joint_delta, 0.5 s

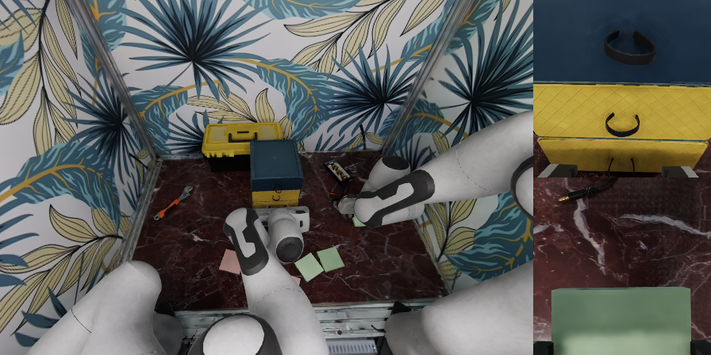R joints -45 3 1 -159 -1 162 54, 374 -303 108, 0 -1 -100, 5 -100 1, 73. L joints -65 60 61 -145 -23 189 -19, 390 12 128, 80 5 -60, 6 -100 0, 48. Camera -67 64 872, 63 -2 -78, -1 -100 1

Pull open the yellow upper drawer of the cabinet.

R500503500504499500501497 L602515472557524532515501
